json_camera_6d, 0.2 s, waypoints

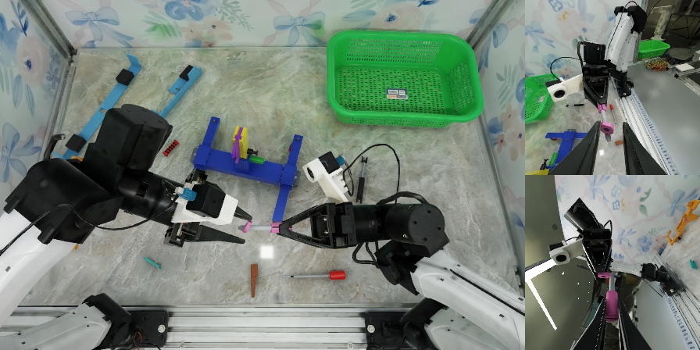R 36 82 553, -98 4 -21, -20 17 96, 15. L -34 74 512, 89 36 29, -28 91 -30, 31. Camera 844, -1 -39 -92
{"right": {"position": [0.036, 0.082, 0.553], "rotation": [-0.072, -0.985, 0.158, -0.204, 0.169, 0.964], "gripper": 0.015}, "left": {"position": [-0.034, 0.074, 0.512], "rotation": [0.371, -0.181, -0.911, -0.280, 0.913, -0.295], "gripper": 0.031}}

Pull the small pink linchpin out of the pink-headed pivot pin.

{"right": {"position": [0.036, 0.082, 0.552], "rotation": [-0.072, -0.985, 0.157, -0.204, 0.169, 0.964], "gripper": 0.000}, "left": {"position": [-0.029, 0.071, 0.521], "rotation": [0.387, -0.191, -0.902, -0.254, 0.918, -0.303], "gripper": 0.030}}
